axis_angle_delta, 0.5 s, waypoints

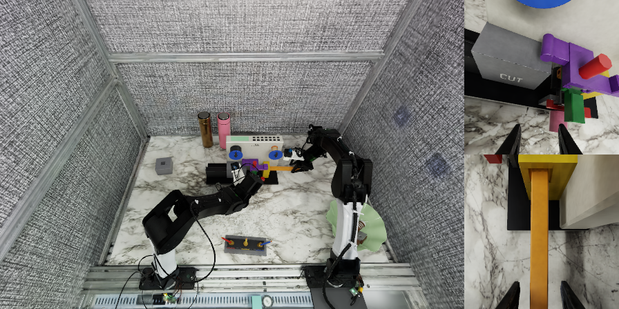R 452 -233 77, 1 50 -87, 100 -2 0, 39. L 361 6 101, 79 -14 -60, 10 -93 35, 37. Camera -118 64 887, 63 0 -78, -1 -100 -1

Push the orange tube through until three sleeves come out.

right position: -0.4 -2.4 4.1; rotation: 0.53 -0.08 -0.84 15.2; gripper: 4.0
left position: 1.6 4.0 0.5; rotation: -0.46 0.71 0.53 22.8; gripper: 3.8
